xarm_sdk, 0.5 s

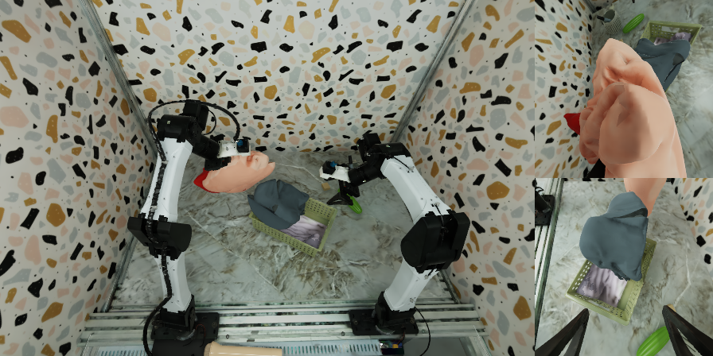R 357 -159 221, 9 65 -76, 100 -8 5, 93. L 404 157 317, 29 -55 -78, -94 1 -35, 12. Camera -125 62 875, 64 -2 -77, -2 -100 0
right.set_servo_cartesian([357.3, -159.3, 221.4, 176.3, -40.5, 88.0])
right.set_gripper_position(841)
left.set_servo_cartesian([404.3, 157.0, 317.1, -155.7, -30.7, -103.6])
left.set_gripper_position(109)

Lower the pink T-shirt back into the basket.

right.set_servo_cartesian([351.0, -154.8, 214.9, 181.0, -41.3, 87.0])
right.set_gripper_position(849)
left.set_servo_cartesian([406.1, 157.2, 314.4, -156.4, -30.6, -103.1])
left.set_gripper_position(0)
